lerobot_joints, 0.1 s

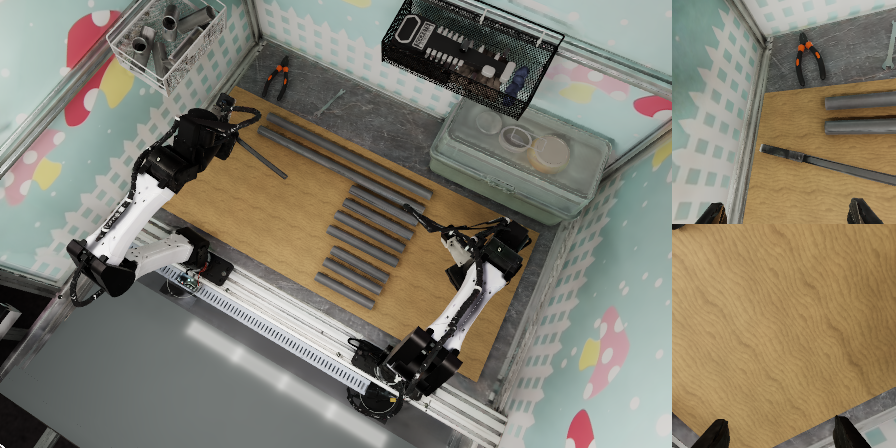R joints -12 87 80 -77 -5 -70, 275 -347 162, 11 7 -99, 85 -52 6, 59. L joints -7 54 61 -43 -22 11, 293 343 273, 76 32 -56, 12 -92 -37, 59. Camera -76 -184 1206, 28 16 -95, 49 -87 0
{"right_j1.pos": -11.8, "right_j2.pos": 86.9, "right_j3.pos": 79.5, "right_j4.pos": -77.1, "right_j5.pos": -5.2, "right_j6.pos": -70.0, "right_grip.pos": 63, "left_j1.pos": -7.3, "left_j2.pos": 54.4, "left_j3.pos": 60.7, "left_j4.pos": -43.0, "left_j5.pos": -22.1, "left_j6.pos": 11.0, "left_grip.pos": 63}

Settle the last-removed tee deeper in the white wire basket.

{"right_j1.pos": -11.8, "right_j2.pos": 86.9, "right_j3.pos": 79.5, "right_j4.pos": -77.1, "right_j5.pos": -5.2, "right_j6.pos": -70.0, "right_grip.pos": 64, "left_j1.pos": -8.7, "left_j2.pos": 51.7, "left_j3.pos": 52.8, "left_j4.pos": -38.7, "left_j5.pos": -21.9, "left_j6.pos": 8.2, "left_grip.pos": 63}
